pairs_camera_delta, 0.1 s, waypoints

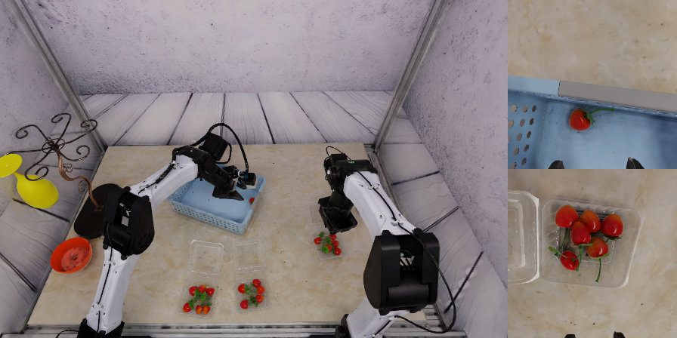R 221 170 827, 0 66 75, 29 71 -64, 20. L -42 78 954, 61 47 63, -21 87 -45, 35. Camera 874, -1 -66 -75

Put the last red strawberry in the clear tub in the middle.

R: position x=+0 y=+0 z=+0 rotation rx=-0.1 ry=-0.1 rz=-0.1 grip=+1 | L: position x=+2 y=-3 z=+21 rotation rx=-0.6 ry=+0.4 rz=-1.1 grip=+1
